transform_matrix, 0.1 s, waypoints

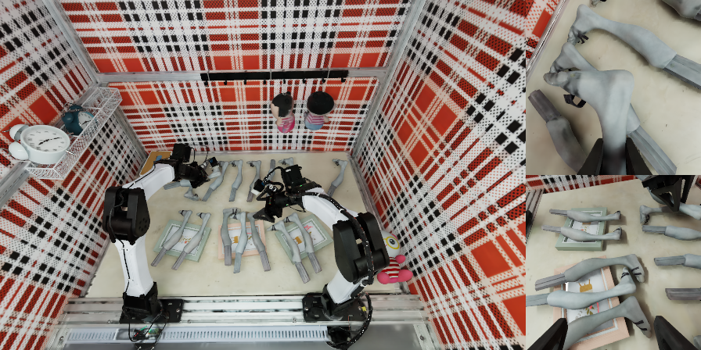R 312 -58 157, 7 82 -56, 98 -15 -9, 80. L 510 181 93, 44 -36 -83, -85 -46 -25, 17. Camera -128 -83 876, 64 1 -77, -1 -100 -2
right matrix: 0.158 0.985 0.070 0.312 0.548 -0.146 0.823 -0.058 0.821 -0.092 -0.563 0.157; gripper: 0.080
left matrix: 0.288 -0.852 0.438 0.510 -0.814 -0.458 -0.356 0.181 0.504 -0.254 -0.825 0.093; gripper: 0.017

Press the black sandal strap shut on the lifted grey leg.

right matrix: 0.028 0.982 -0.188 0.305 0.533 0.145 0.834 -0.059 0.846 -0.123 -0.519 0.171
left matrix: -0.223 -0.887 0.404 0.448 -0.856 -0.020 -0.516 0.126 0.466 -0.461 -0.755 0.132; gripper: 0.000
